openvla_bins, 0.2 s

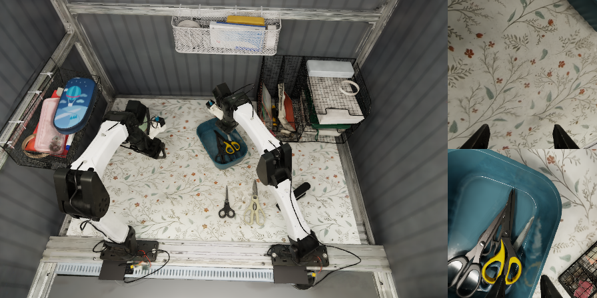R 17 -93 1048, -6 23 97, 67 -71 21, 32. L -257 16 948, 25 41 88, 88 28 -38, 60. Camera 963, 0 -53 -85

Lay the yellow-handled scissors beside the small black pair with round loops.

128 128 128 128 128 128 89 128 128 128 128 128 128 173
